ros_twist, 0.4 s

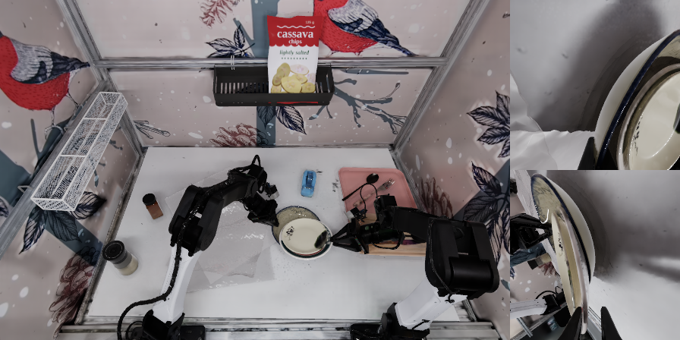R 266 -197 65, 8 81 -59, -31 -54 -78, 20. L 354 -10 23, -23 -60 -76, -24 -73 64, 6. Camera -120 63 887, 64 0 -77, -1 -100 0

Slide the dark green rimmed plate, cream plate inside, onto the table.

right_twist: {linear: {x: 0.003, y: 0.021, z: -0.015}, angular: {x: 0.00, y: 0.00, z: 0.00}}
right_gripper: {position: 0.020}
left_twist: {linear: {x: 0.000, y: 0.000, z: 0.000}, angular: {x: 0.00, y: 0.00, z: 0.00}}
left_gripper: {position: 0.000}
